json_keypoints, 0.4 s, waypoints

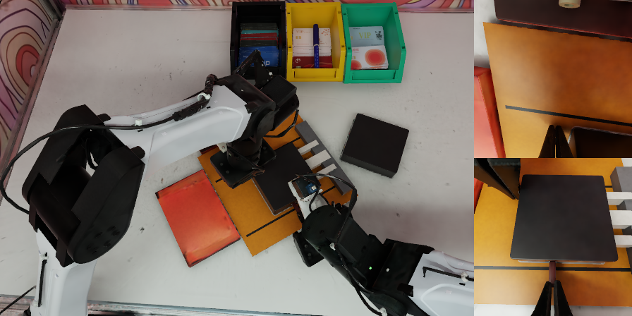R 209 -78 30, 61 36 -71, 51 -86 0, 6. L 291 34 19, -3 6 -100, 61 -79 -7, 0. Camera 18 3 696, 42 6 -91, 2 -100 -5
{"right": {"points": [135.8, -121.3, 115.0, 202.6, -67.3, 30.3, 215.5, -89.3, 30.2]}, "left": {"points": [295.0, 26.3, 138.9, 297.2, 26.2, 18.5, 285.0, 42.0, 19.9]}}

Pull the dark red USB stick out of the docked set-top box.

{"right": {"points": [136.4, -121.9, 114.8, 205.0, -70.6, 30.2, 215.1, -87.9, 30.2]}, "left": {"points": [295.7, 19.9, 149.3, 300.1, 13.5, 29.2, 288.0, 29.4, 29.5]}}
